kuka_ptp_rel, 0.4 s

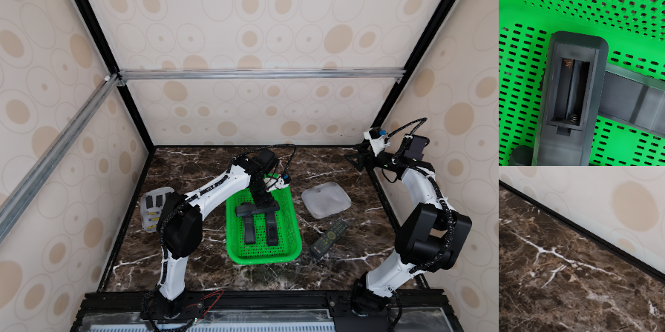R joints -22 97 81 -23 -57 -35, 455 -339 274, 71 62 -34, 66 -75 0, 75. L joints -41 114 102 -61 5 30, 330 -4 151, 17 -27 -95, -95 -31 -8, 65. Camera -129 65 881, 65 -1 -76, -1 -100 1

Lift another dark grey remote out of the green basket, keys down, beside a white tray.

R: GRIP(75.0)
L: PTP_REL {A1 2.61, A2 0.63, A3 -2.85, A4 2.28, A5 1.91, A6 4.29}
L: GRIP(64.0)
